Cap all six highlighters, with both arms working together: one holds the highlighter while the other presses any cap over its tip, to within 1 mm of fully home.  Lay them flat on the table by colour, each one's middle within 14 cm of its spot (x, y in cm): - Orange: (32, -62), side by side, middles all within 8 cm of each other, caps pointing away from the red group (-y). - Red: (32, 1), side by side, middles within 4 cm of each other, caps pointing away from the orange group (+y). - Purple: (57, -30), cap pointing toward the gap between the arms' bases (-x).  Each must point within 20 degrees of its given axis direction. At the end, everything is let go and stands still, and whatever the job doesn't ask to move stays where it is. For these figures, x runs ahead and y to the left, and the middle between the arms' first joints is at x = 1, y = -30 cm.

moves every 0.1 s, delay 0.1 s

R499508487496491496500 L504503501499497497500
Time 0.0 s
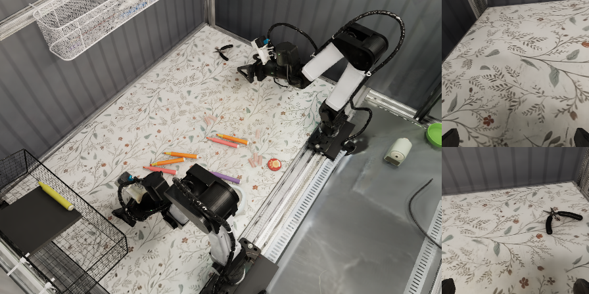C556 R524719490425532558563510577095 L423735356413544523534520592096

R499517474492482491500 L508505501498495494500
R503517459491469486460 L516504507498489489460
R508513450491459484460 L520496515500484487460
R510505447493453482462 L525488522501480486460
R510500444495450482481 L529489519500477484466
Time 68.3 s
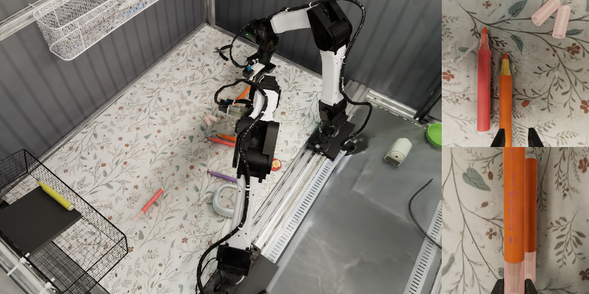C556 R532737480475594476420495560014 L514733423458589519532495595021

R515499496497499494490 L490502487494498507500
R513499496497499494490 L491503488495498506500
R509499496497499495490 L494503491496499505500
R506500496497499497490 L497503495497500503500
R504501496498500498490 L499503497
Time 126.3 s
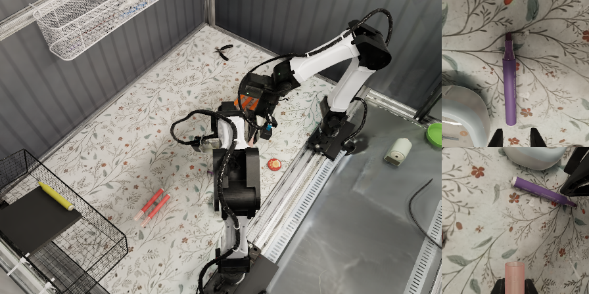C556 R525728405467581452406468511014 L505732383500600502536498593024

R495491501500500505490 L500512495497499500500
R495491501500500504490 L500507497
R496493500500500503490 L500502499
R497496500
R497497500
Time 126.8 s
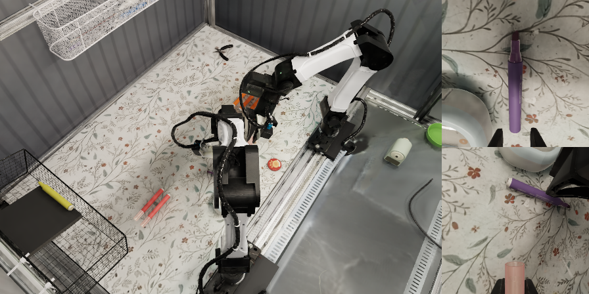C556 R524727405464580452407465511014 L505735382500600499535500594024

R498497500
R498497500
R498497500
R498498500
R498498500
R498498500
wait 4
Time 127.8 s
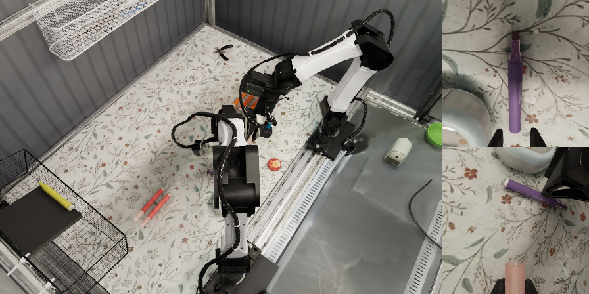C556 R523726405463580452407464511014 L505735382500600499535501594024

L494504502
L489509505
L487519505
L487528505
L491528503
L494523505
L496515507
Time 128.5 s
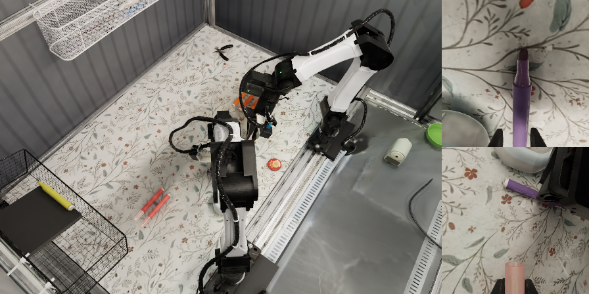C556 R523726405463580452407464511014 L503743382500600497535503594024

L496511507
L496509506
L496509504
L496507503
L496506502
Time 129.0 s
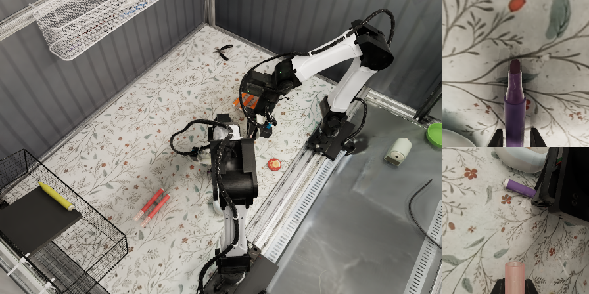C556 R523726405463580452407464511014 L502746383500600499535501594024

L496504502
L496503501
L496503500
L496503500
L497503500499501500476
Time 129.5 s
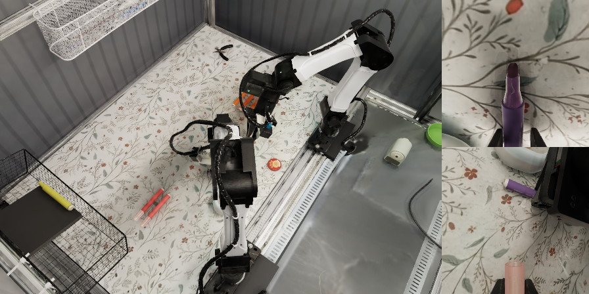C556 R523726405463580452407464511014 L502746383500600500535500594024

L498502500499501500476
L499501501500501500487
L499501501500500500487
L500501501500500500487
hold
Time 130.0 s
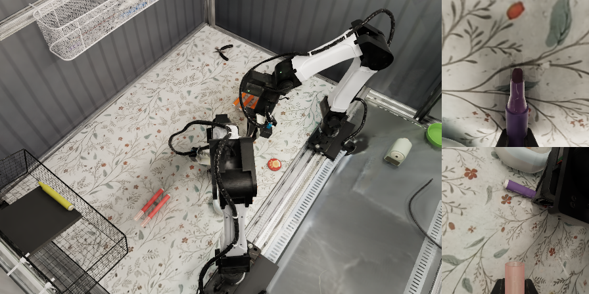C556 R523726405463580452407464511014 L502747383500600499536501593014

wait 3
L500495500
L500489501
L500473499500502500490
L500457497499503500490
R487495498500499507490 L502436489505518496490
R473489495500497514490 L504420480511531493490
R451482488501492526490 L504417470518546487490
R433476482502487536490 L505423466523556483490
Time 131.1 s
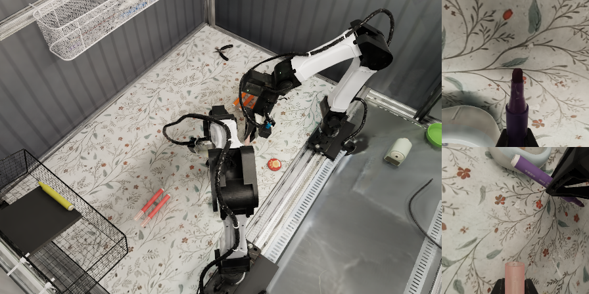C556 R518725405458577452410457509014 L500727381506600507555491583014

R424475477501483541490 L500453469521561480490
R422474473499481543490 L498478473518563479490
R437480476498483536490 L498500484513557479490
R452484478498486529490 L499508494511551479490
R471484483498490521490 L503503502510537482490
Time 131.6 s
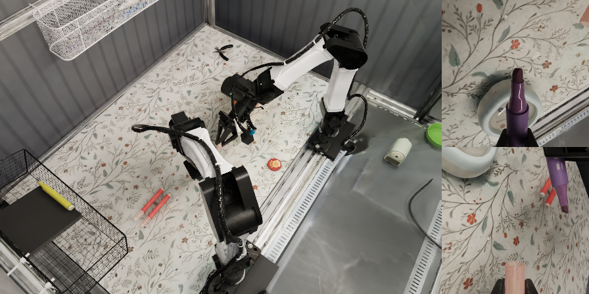C556 R495724399443559443431428494014 L493721371537593508586463535014

R481484487499493515490 L505495505509524486490
R489485491499496511490 L509487503508514491490
R492488493499497508490 L510485502506508494490
R495492494499498506490 L509486501505504495490
R496494494500498504490 L508487501503502496490
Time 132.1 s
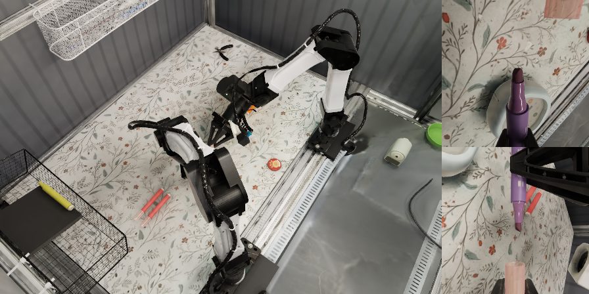C556 R491721397440552439439421492014 L493723372546588504587453515014

R497495495500499503490 L507488502503501496490
R498497497 L507488502503501497490
R498498500 L506490501502500497490
L505492500
L503494500
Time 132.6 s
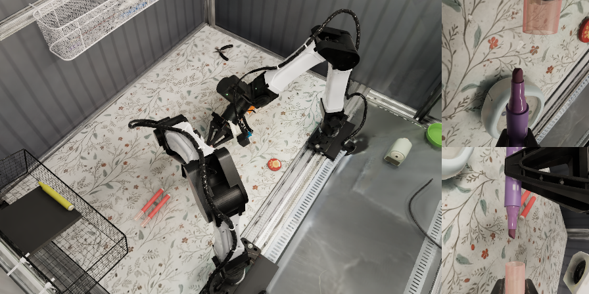C556 R490720396440550438442419491014 L494721372550587505586450514014

L501496501
L500497501
L500497501
L500498501
hold
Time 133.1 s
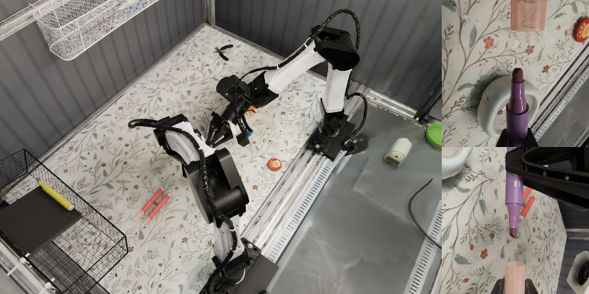C556 R490720396439550438442419491014 L495720372550586506585450514014

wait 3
R500501498
R500501497
R500501495
R501502492500501500490
R500501491
R499501493
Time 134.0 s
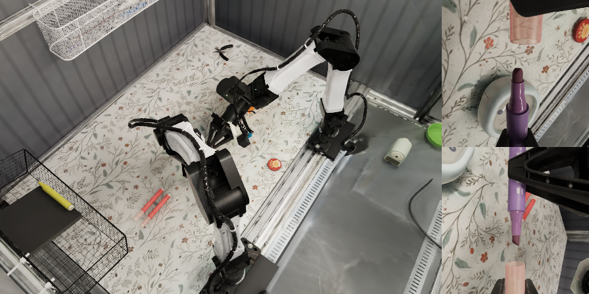C556 R490720393440550437442419491014 L495720372550587506585450514014

R499503496500503500490
R499503499500504500490
R500504500500503499490
R501504500
R502505500
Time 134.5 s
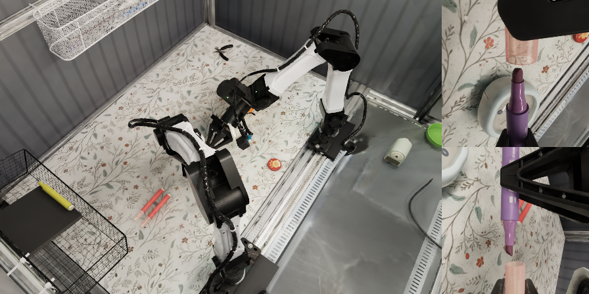C556 R490719392439549438443418492014 L495720372550587506585450514014

R502505500
R502505500
R502505500
R502504500
R502504500
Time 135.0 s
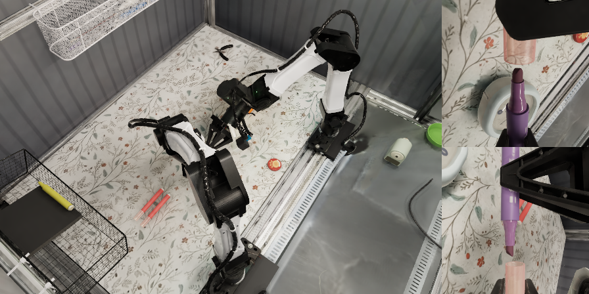C556 R490720392439550438442419492014 L495720372550587506585450514014

R502503501
R501502501
hold
hold
hold
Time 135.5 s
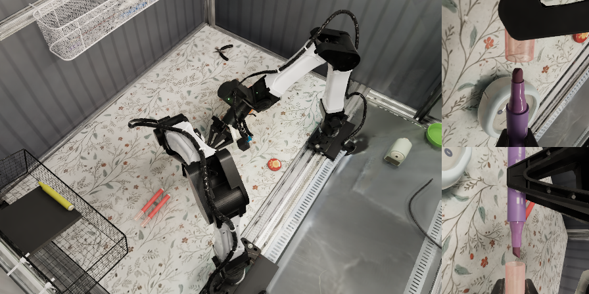C556 R490720392439550439442419492014 L495720372550587506585450514014

R500500499
R500501498
R500501496
R501501494
R502502492
R502501491
R502501489
R502501489
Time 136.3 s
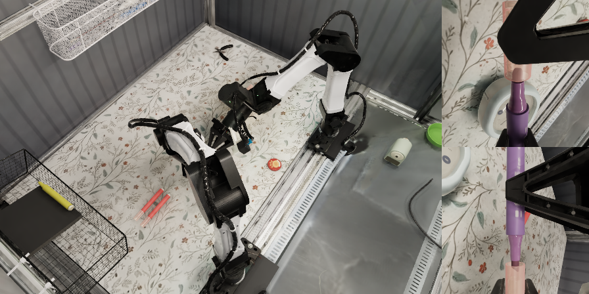C556 R490720388439550439442419492014 L495720372550587506585450514014

R504500486499499499490 L498500502501500501490
R505499485 L497500504502500502490
R508498481498495499490 L492500512506500504490
R511497479497493499490 L489500518509500506490
R514496476496491499490 L486499524512500507490
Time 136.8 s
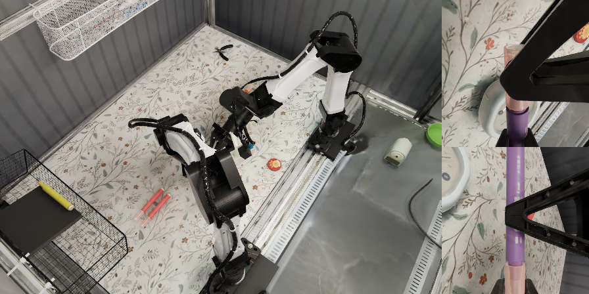C556 R491720385439550439442419492014 L495720372549587506586450513014

R516496473496489499490 L485499527513500507490
R517495471495488499490 L484498530515500508490
R519494469495487499490 L483498533516499508490
R520494467494485499490 L482497536517499509490
R522494465494484499490 L480497538519499509490
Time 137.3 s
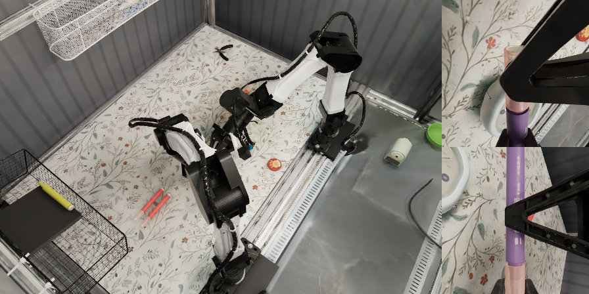C556 R491721384438551440441420493014 L494720372548587506587451512014

R523493464493483499490 L480497541520499509490
R524492461493482499490 L478497543521499510490
R524493461493482499490 L478496544521499510490
R524492461493482499490 L478496543521499510490
R524492462493482499490 L479496543521499509490
R525492462493482499490 L479496544521499509490
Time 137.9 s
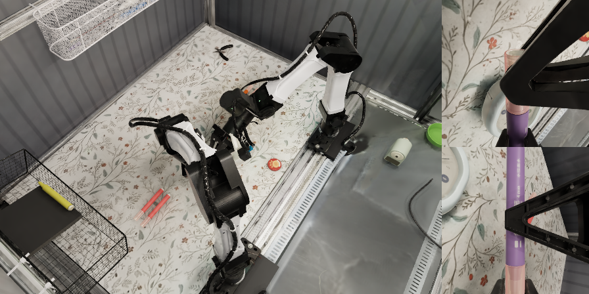C556 R491721384438551440441420493014 L494720372548588505587452512014

R525492462493482499490 L479496544521499509490
R525492462493482499490 L479496544521499509490
R524492462492482499490 L479496544521499509490
R525492462492482499490 L479496544521499509490
R525492462493482499490 L479496544521499509490
R518494473495486500490 L488496528514499505490
R512495483497491500490 L496496513506498501490
R506497493498494500490 L500497506503499499518
R501498502500498501490 L504498499499499497518
R501498501 L503495498499499497515
R500499502 L502493496498499496500
R501499501 L492485492497499503500
R501499501500499500490 L481479488495498510500
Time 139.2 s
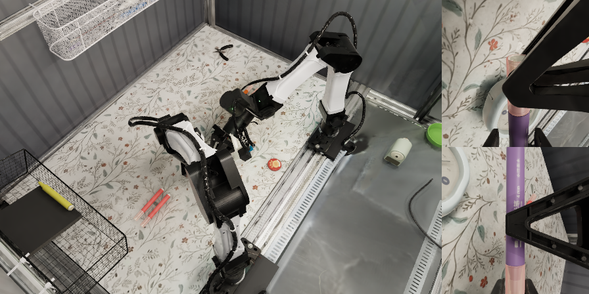C556 R491721384439550439441419493014 L493719373547588506587453513031

R502501518500512494490 L480479484494499520500
R503504535500524488490 L484480481493499529500
R511505559499540481490 L494485482494499526500
R517500577498550477490 L500491487495500521500
R521497591494558476490 L499499489495498512500
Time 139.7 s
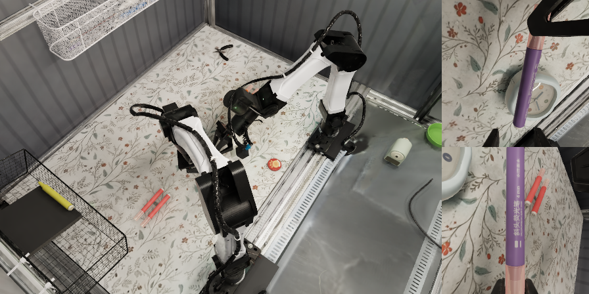C556 R494723396432560458430429511014 L489711371521598505597478512031

R524500599490563476490 L497504490495498507500
R521505594486566476490 L497505492496498504500
R519507587483568477490 L499503493498499502500
R505506564480568480490 L500503494
R489500547479569485490 L501503494
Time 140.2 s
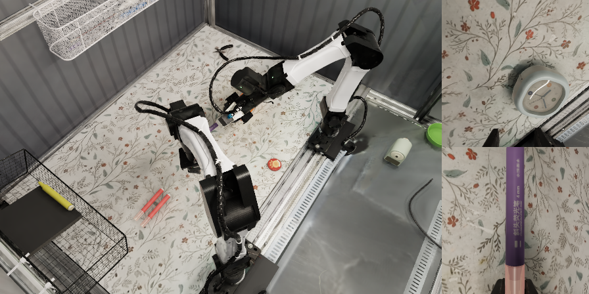C556 R499723429436576503449454573014 L488712369516599502598483515031

R471503525476568490490 L500501496
R464507511475569493490
R454511495475566499490
R447514487475565504490
R455518492480557506490
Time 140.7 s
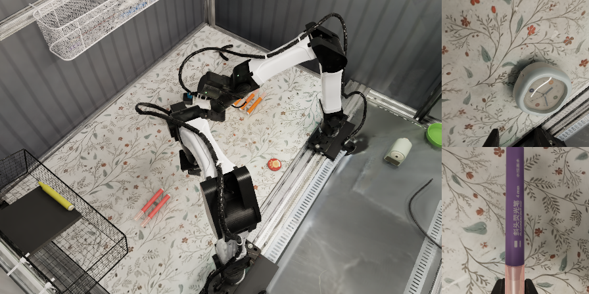C556 R479728430452585522517485597014 L488712368516599501598484515031

R464520498485549506490
R481517505492535504490
R490512507496524503490
R498503506499514501490
R499496505501508501490
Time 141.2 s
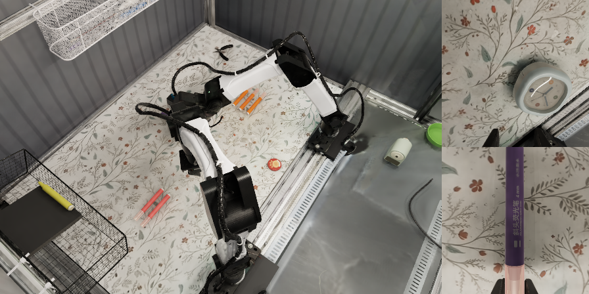C556 R469738428459587528556500583014 L488712368516599501598484515031

R498492505502504501490
R499493504503503500490
R499493504503502500490
R499493504503501500490
R499495504
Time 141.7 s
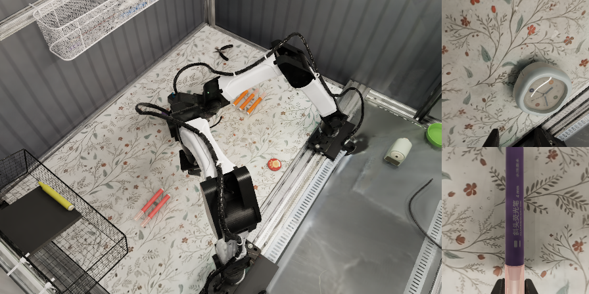C556 R468737428459586530559501580014 L488712368516599501598484515031

R501497503
R501498502
hold
hold
hold
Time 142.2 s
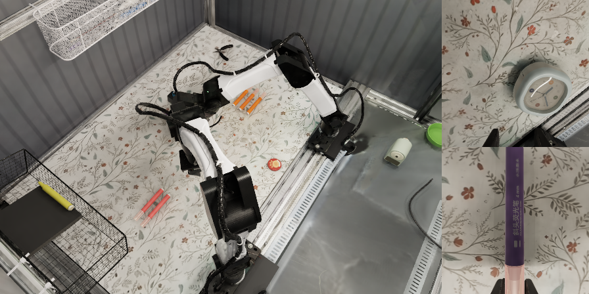C556 R469736429460586531560499580014 L488712368516599501598484515031

hold
R499504500
R499508500
R499517500
R499526500
R501528500
R502526500
R501519500
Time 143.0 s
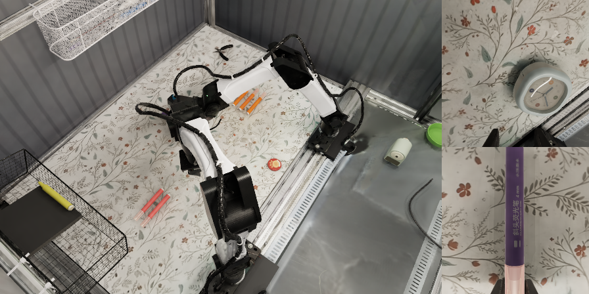C556 R468742429460586532560498580014 L488712368516599501598484515031

R500514500
R501514500
R503516501
R504515501
R504513501
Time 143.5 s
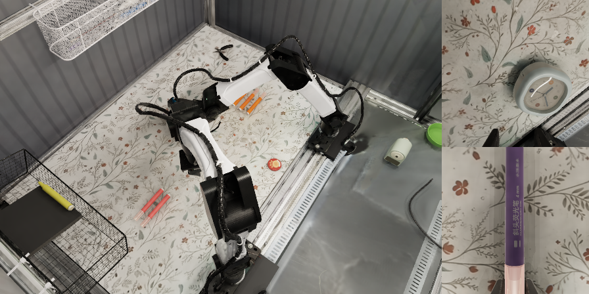C556 R468744429459586531560499580014 L488712368516599501598484515031

R503510501
R503509500
R503509501
R504510501
R504509501500500499514
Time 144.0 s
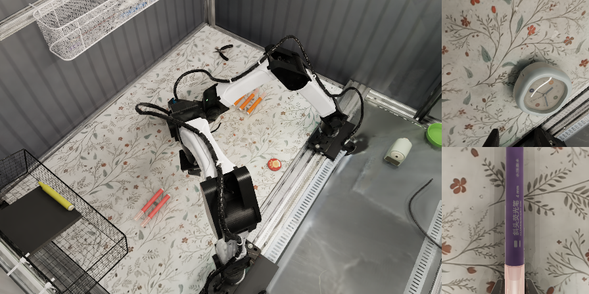C556 R468746429459586531560499580015 L488712368516599501598484515031

R502506500500500499510
R500502500500500500508
hold
hold
hold
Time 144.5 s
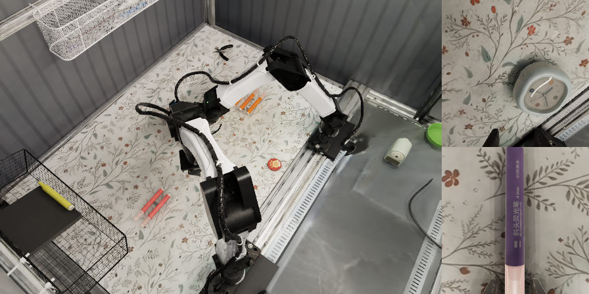C556 R468747429459586531560499580024 L488712368516599501598484515031

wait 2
R501496500
R501492500
R501483500
R501474500
R501458501
R501443501500500501500
R507425507500500503507
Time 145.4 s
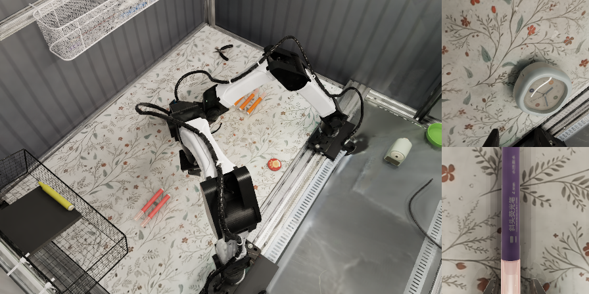C556 R470744429463587532559496580024 L488712368516599501598484515031

R514415514499500505507
R532418526499500504505
R545426538
R556450543
R558470541499499497500
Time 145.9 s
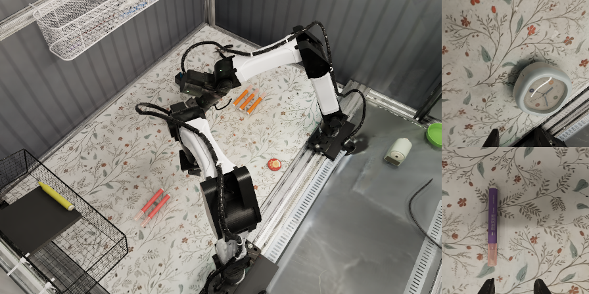C556 R482716442458584534562499579031 L488712368516599501598484515031

R545486527498497497500
R532493517498496498500
R517494505497496500500
R507492499497497501500
R501489497497497503500
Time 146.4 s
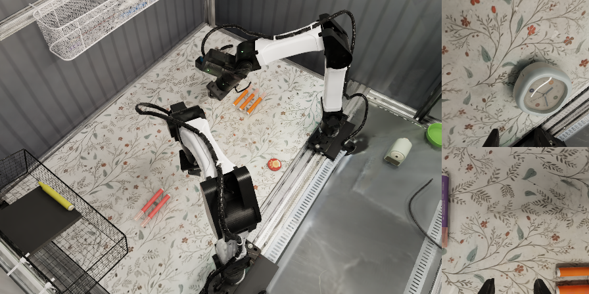C556 R493716449463587533560495580031 L488712368516599501598484515031

R500488497498498504500
R500488497498499504500
R500488497498499504500
R499489498498499503500
R500493499
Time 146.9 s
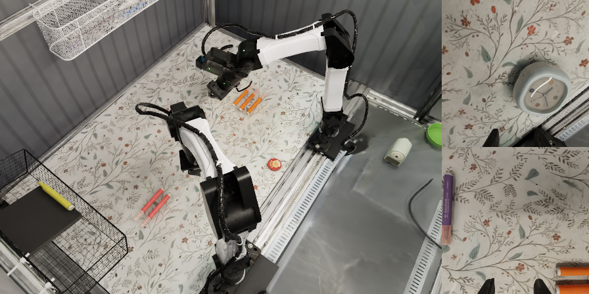C556 R493713448460586532559498581031 L488712368516599501598484515031

R500498500
hold
hold
hold
hold
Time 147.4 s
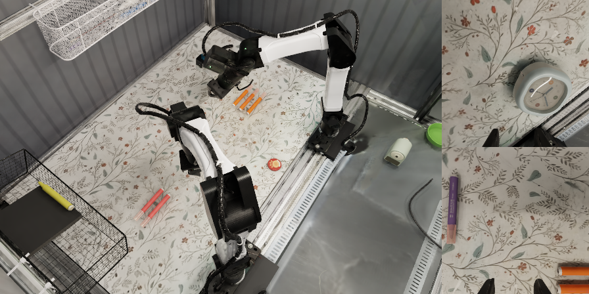C556 R493713448459586531559499581031 L488712368516599501598484515031

hold
hold
hold
hold
hold
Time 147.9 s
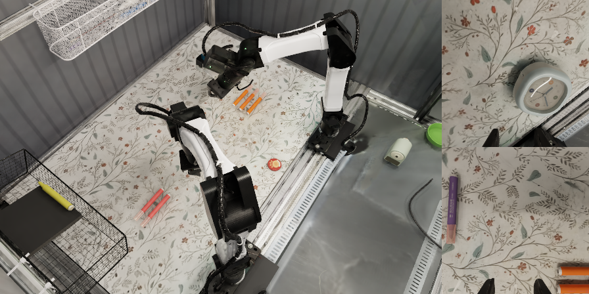C556 R493713448460586531559499581031 L488712368516599501598484515031

hold
hold
hold
R499498500
